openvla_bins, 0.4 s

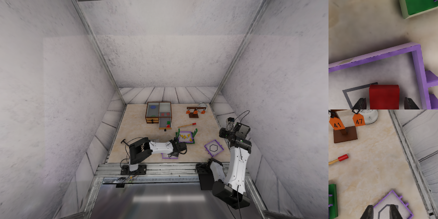R 454 165 712, 19 -6 98, 97 19 -17, 21. L 77 384 829, 6 49 87, 96 21 -19, 43. Camera 902, 0 -65 -76

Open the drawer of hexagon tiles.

128 128 128 128 128 128 60 110 81 107 147 135 116 123
